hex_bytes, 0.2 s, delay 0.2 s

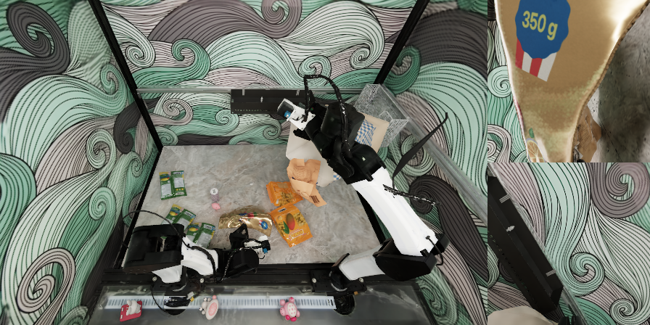R 176 339 515, -19 3 98, 47 -87 12, 3. L 5 787 330, 22 27 94, 12 95 -30, 8. Camera 887, 0 76 65, 100 0 0

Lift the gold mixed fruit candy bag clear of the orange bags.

800800800800800800FFF8027FD7FB800800800FA4
